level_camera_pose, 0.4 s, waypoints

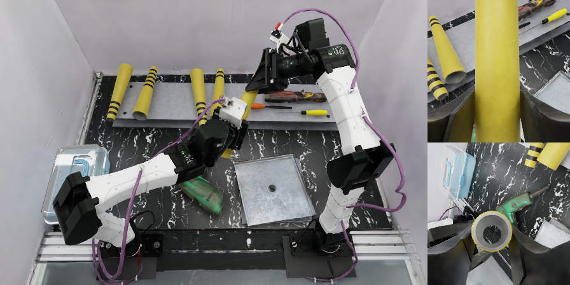R 110 601 545, -79 55 29, 62 70 36, 35. L 59 678 467, 48 23 84, 86 4 -51, 47. Camera 940, -1 86 51, 100 1 0
R527650386421555529562570536035 L515670367548523584586504449047

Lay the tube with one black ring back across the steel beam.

R527650386422555529562569537072 L515669367548523584586504449001
